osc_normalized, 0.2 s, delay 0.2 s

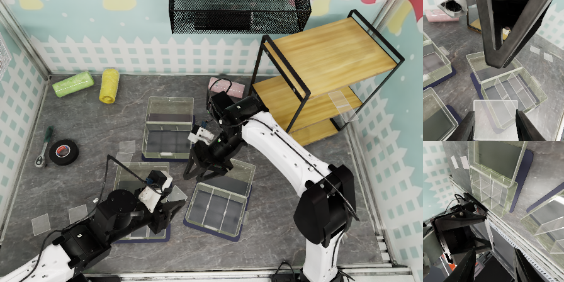R 259 9 182, -40 63 -67, 9 -70 -71, 43. L 210 60 152, 53 -71 -48, -71 -67 21, 47. Camera -5 -3 863, 47 -5 -88, -2 -100 4

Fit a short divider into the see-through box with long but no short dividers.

[0.000, 0.000, 0.000, 0.000, 0.000, 0.000, 0.11, -0.001, -0.001, -0.002, 0.002, -0.002, -0.003, 0.06]
